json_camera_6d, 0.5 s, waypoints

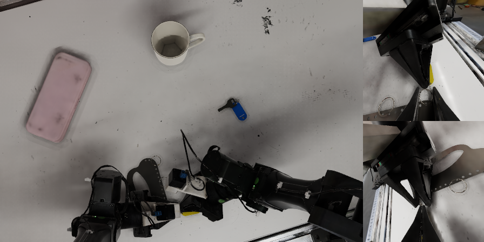R 5 197 1162, -72 44 54, 0 -77 64, 1. L -21 204 1166, 85 0 53, 9 99 -14, 25. Camera 1197, 0 -15 -99
{"right": {"position": [0.005, 0.197, 1.162], "rotation": [-0.693, -0.459, -0.556, 0.002, -0.772, 0.636], "gripper": 0.001}, "left": {"position": [-0.021, 0.204, 1.166], "rotation": [0.520, -0.168, -0.837, 0.093, 0.986, -0.141], "gripper": 0.025}}

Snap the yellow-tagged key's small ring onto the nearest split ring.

{"right": {"position": [0.011, 0.198, 1.161], "rotation": [-0.705, -0.456, -0.544, 0.006, -0.770, 0.637], "gripper": 0.000}, "left": {"position": [-0.020, 0.204, 1.166], "rotation": [0.523, -0.171, -0.835, 0.098, 0.985, -0.141], "gripper": 0.040}}
